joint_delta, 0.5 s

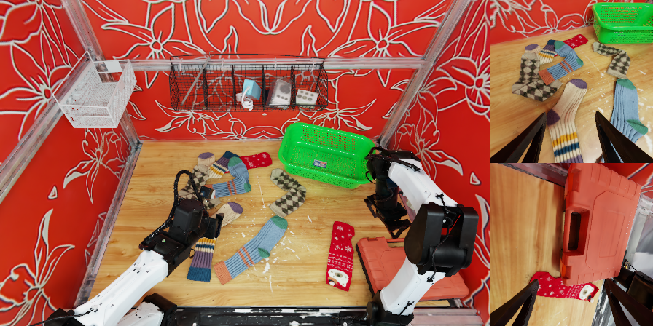R joints -4 102 84 -88 16 77, 256 -371 124, -29 -24 -93, -94 -14 33, 92. L joints -26 56 30 -11 -6 -3, 288 180 137, 76 -27 -59, -34 -94 0, 70. Camera -133 65 875, 65 1 -76, 0 -100 -1

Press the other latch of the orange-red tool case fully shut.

R503500510538493484499 L500500500500500500501
